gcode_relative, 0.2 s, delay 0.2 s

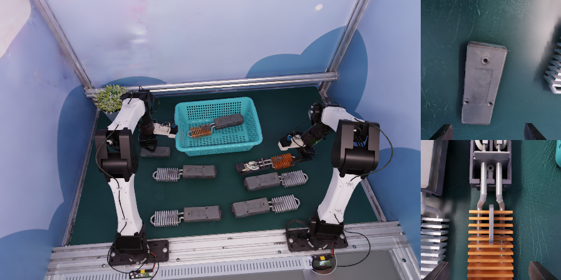R 317 -281 62, -8 51 -85, 98 18 1, 74. L 405 275 82, -6 0 -100, -100 -7 6, 66. Camera -193 48 936, 57 -1 -82, -7 -100 -3

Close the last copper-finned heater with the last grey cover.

T1 G91 G1 X0.0 Y0.0 Z0.0 A0.0 B0.0 C0.0 S74.7
T2 G91 G1 X0.2 Y0.4 Z-8.8 A-6.8 B0.5 C0.2 S66.3
